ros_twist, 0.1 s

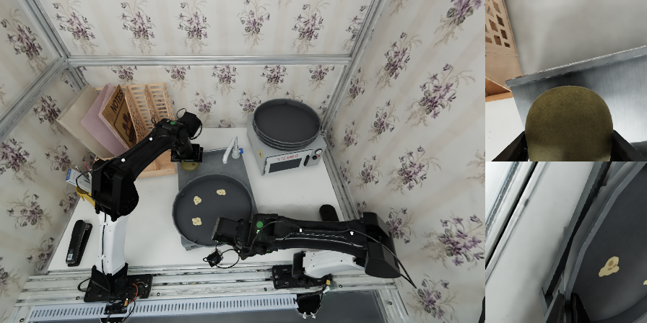R 106 -83 112, 35 21 -91, 77 49 41, 5. L 433 90 127, 28 -1 -96, -6 -100 0, 68. Camera -151 -71 844, 62 -6 -78, -7 -100 2

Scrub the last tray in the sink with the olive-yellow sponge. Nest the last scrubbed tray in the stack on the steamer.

right_twist: {linear: {x: 0.000, y: 0.000, z: 0.000}, angular: {x: 0.00, y: 0.00, z: 0.00}}
right_gripper: {position: 0.000}
left_twist: {linear: {x: -0.022, y: -0.012, z: 0.110}, angular: {x: -0.01, y: -0.05, z: -0.71}}
left_gripper: {position: 0.028}
